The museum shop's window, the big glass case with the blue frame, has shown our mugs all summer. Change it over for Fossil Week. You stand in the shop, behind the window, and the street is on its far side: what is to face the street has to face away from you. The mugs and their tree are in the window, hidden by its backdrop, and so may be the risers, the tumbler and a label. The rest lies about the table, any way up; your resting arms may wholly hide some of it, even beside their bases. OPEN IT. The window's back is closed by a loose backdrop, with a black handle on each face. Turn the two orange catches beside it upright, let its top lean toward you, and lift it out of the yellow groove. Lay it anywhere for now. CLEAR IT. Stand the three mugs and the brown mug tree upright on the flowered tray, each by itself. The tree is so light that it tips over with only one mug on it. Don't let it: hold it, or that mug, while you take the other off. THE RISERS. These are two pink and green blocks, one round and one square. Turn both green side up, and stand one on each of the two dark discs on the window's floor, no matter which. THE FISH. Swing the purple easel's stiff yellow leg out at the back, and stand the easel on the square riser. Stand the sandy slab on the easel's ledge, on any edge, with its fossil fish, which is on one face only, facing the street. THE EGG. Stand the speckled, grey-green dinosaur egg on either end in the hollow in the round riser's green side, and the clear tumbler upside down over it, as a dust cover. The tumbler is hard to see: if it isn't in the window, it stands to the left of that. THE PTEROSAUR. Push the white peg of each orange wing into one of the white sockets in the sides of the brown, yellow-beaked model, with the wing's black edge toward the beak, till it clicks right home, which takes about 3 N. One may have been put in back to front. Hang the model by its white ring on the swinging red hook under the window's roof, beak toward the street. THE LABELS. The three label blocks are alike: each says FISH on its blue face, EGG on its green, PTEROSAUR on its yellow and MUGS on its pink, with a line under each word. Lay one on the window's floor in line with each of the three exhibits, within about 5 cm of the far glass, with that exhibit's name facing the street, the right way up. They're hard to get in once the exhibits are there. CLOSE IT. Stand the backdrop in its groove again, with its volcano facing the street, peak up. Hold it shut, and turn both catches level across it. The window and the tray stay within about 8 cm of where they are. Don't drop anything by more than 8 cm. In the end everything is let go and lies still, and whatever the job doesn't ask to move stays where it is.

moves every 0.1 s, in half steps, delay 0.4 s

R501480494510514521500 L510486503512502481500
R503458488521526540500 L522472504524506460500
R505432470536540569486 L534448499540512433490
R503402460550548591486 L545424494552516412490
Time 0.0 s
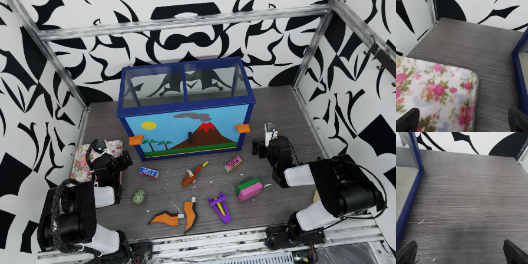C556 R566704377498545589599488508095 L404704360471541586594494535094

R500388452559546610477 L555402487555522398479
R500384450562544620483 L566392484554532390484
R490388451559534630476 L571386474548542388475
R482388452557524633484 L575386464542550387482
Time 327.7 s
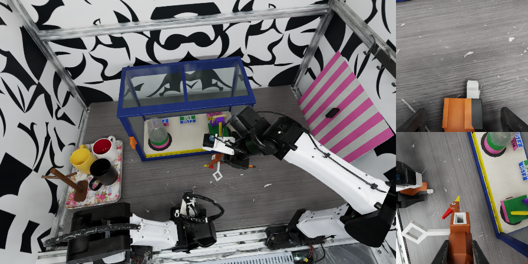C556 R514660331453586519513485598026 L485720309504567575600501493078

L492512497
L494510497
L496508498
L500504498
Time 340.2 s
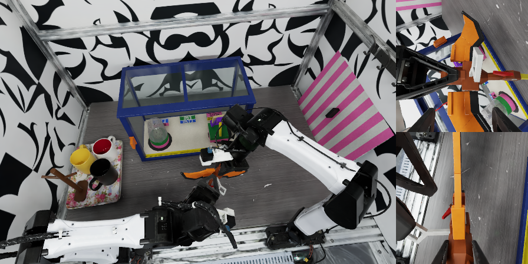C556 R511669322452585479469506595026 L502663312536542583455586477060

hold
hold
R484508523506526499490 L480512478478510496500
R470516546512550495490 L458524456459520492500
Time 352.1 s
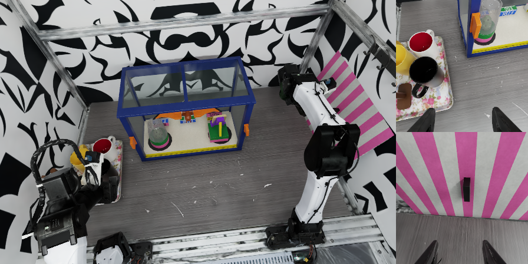C556 R616672393578560516517504402050 L423665316504569572600501494060

R517502489495500492500
R507492491497500492500
R505492486497502494500
R503494484497504494500
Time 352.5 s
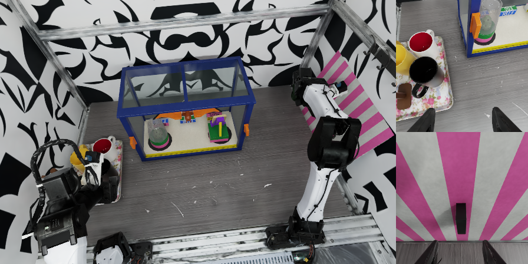C556 R629679393581558510513499401050 L423665316504569572600501494060

R504494482497504494500
R504494482497504494500
R503494486
R501490492
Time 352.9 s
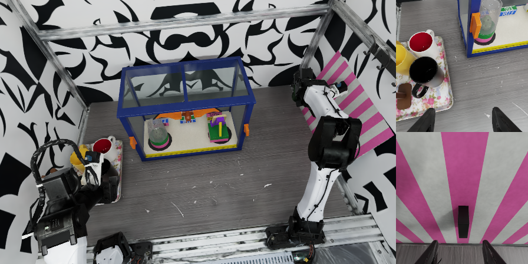C556 R630678394581557511514499401050 L423665316504569572600501494060

R501488494
R498490496
R498492496
R498492498
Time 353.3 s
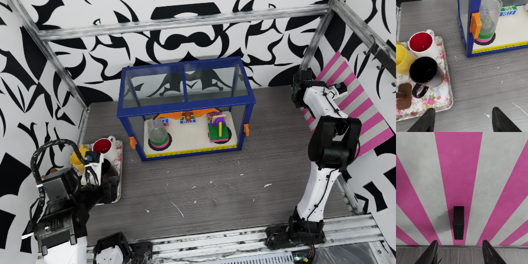C556 R630679393583555509513497401050 L423665316504569572600501494060

R498492498
R498496500
hold
hold
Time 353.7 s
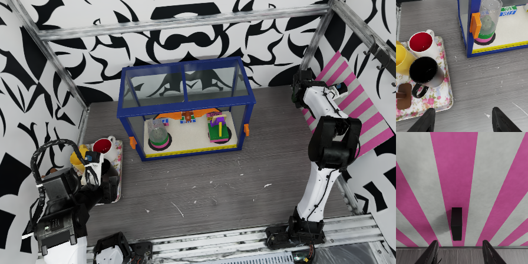C556 R630678392583555509512497401050 L423665316504569572600501494060

hold
R505506506502500500500
R511512511502500498500
R523520514504500496500
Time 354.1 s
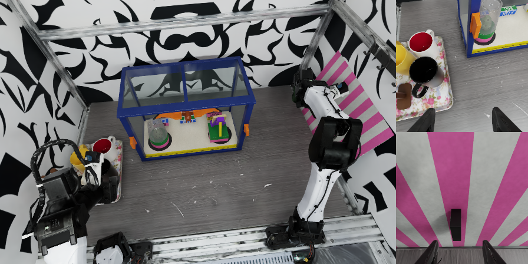C556 R630677392583555509512498401050 L423665316504569572600501494060

R533526517
R539530515
R547530514
R541532514
R531530515
R519528516
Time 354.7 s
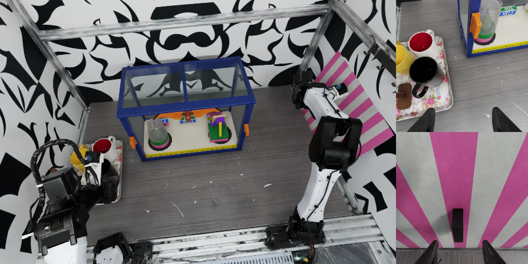C556 R632679393584554510513499401050 L423665316504569572600501494060

R511528513
R509530511
R509530509
R507530509
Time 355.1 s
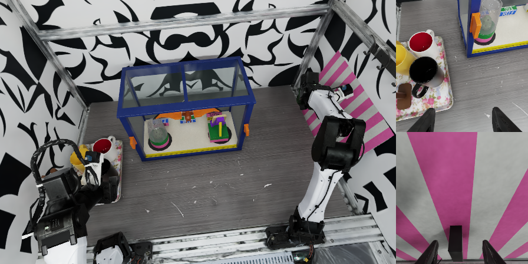C556 R637680393585552510512501401050 L423665316504569572600501494060

R507530507
R507530507
R503526506
R500516504
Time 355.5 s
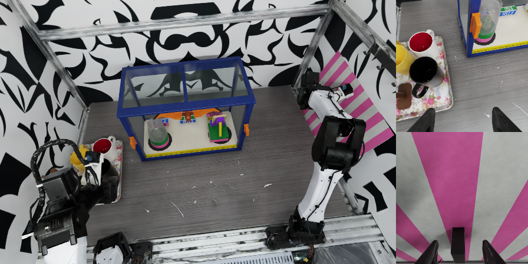C556 R637680394585552511512501401050 L423665316504569572600501494060

R498506504
hold
hold
hold
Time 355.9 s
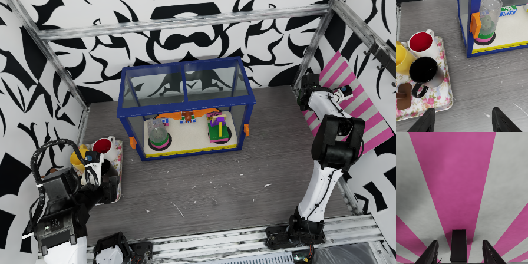C556 R638684394584553510512499401050 L423665316504569572600501494060

hold
R498498500500500500460
R498498500500500500460
R500498500500500500470
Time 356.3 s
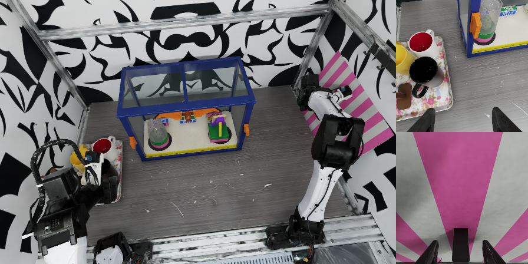C556 R638684395584554510513499401050 L423665316504569572600501494060

R498498500500500500487
R498498500500500500487
R500498500500500500487
R490478497
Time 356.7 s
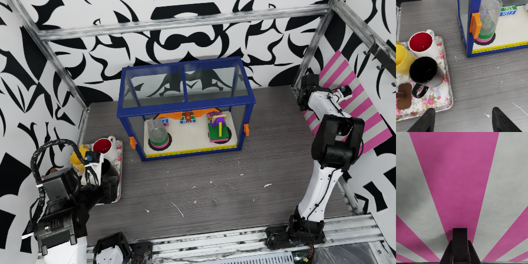C556 R638684395584553510513499401014 L423665316504569572600501494060

R480458494496500500490
R476440496
R474424498500500498490
R466434499
R460446499
R461460483
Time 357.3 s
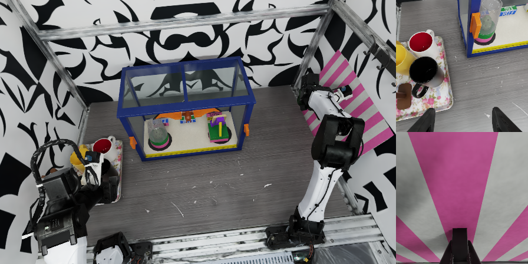C556 R638681394583555509512497401014 L423665316504569572600501494060

R464464471504502496490
R465464459506500495490
R464458449509500493490
R461454440511496491490
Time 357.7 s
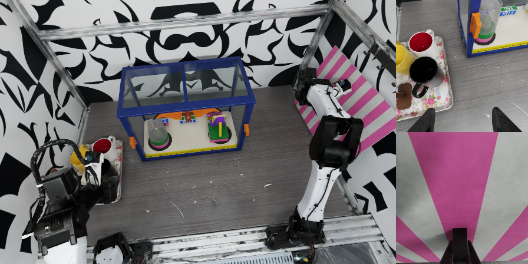C556 R632677394582556509514494401014 L423665316504569572600501494060

R461454442513494489490
R459452444523490484490
R458446448530488481490
R452422452542484476490
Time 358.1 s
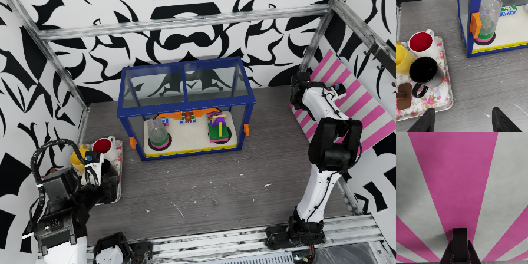C556 R626678388582557510516494401014 L423665316504569572600501494060

R449394459553482472490
R435348458569482472490
R426312455579482473490
R422294445584482477490
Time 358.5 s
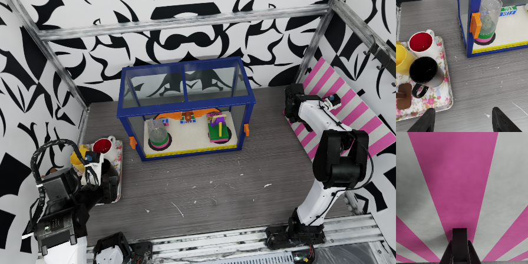C556 R617679377582554519524497403014 L423665316504569572600501494060

R425296433584484483490
R433312416581484493490
R438324406576484501490
R443342397571478510490
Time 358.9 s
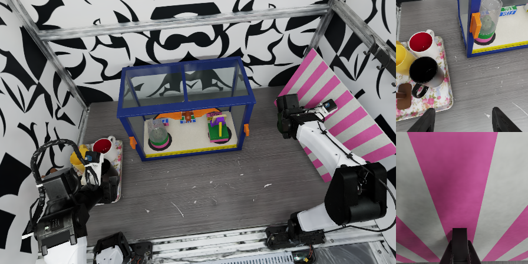C556 R602659370580538547541523412014 L423665316504569572600501494060

R445354391569474518490
R449380397558468523490
R452400407548464526490
R448422425536462523490
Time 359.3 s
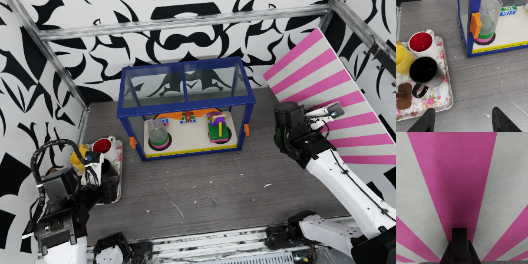C556 R588633357569516571555552435014 L423665316504569572600501494060

R443438437526458522490
R418454451517452514490
R395464461509450507490
R366486472503452492490
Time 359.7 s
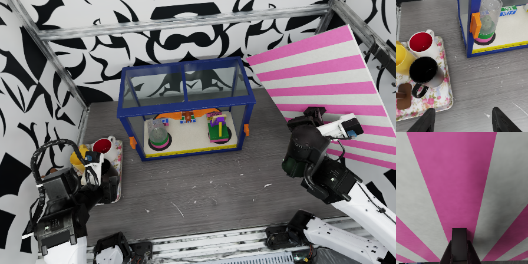C556 R576617342546501589560573467014 L423665316504569572600501494060

R347500481500458480490
R334526490499466466490
R332544493499472460490
R344558494499476460490
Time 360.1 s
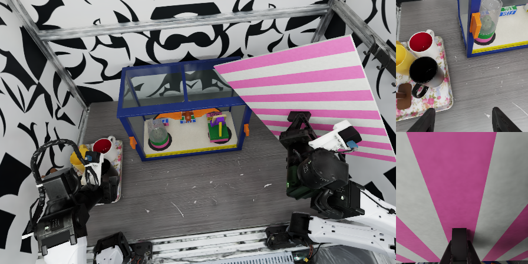C556 R558613335518498598566575490014 L423665316504569572600501494060

R352562493501478464490
R362574494501478464490
R368582495501480464490
R379598502501482464490
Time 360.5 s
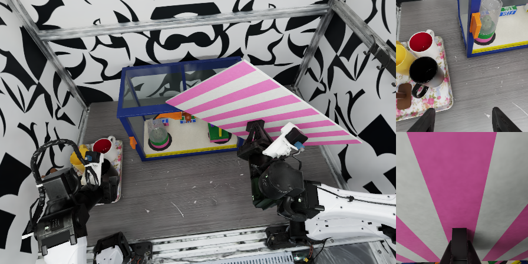C556 R528624335503499600585552498014 L423665316504569572600501494060

R389608506499484464490
R408612516499486466490
R422612521497488468490
R443586533496490480490
